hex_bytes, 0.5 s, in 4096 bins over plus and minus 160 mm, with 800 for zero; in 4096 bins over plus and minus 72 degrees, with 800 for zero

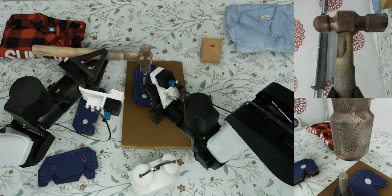R 3 617 369, -69 12 71, 72 0 69, 7. L -93 500 374, 63 -7 77, -1 100 9, 23. Camera 696, 1 88 48, 100 -1 0

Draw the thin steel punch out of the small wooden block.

8168028008018157FDFFF800800800800800800FFF
